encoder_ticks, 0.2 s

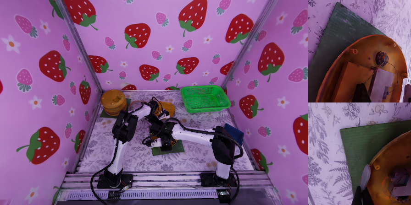R joints 62 109 82 -61 -1 -32, 177 8 64, 1 3 -100, 100 4 1, 3. L joints -28 128 94 -56 42 29, 320 10 39, -31 -59 -74, -74 -34 58, 0. Camera -118 77 874, 64 -1 -77, -1 -100 0
2748,3289,2979,1349,2037,1688,3,1733,3504,3122,1413,2523,2380,0

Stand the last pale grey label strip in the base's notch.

2746,3278,2992,1312,2045,1691,0,1732,3503,3120,1413,2506,2379,0
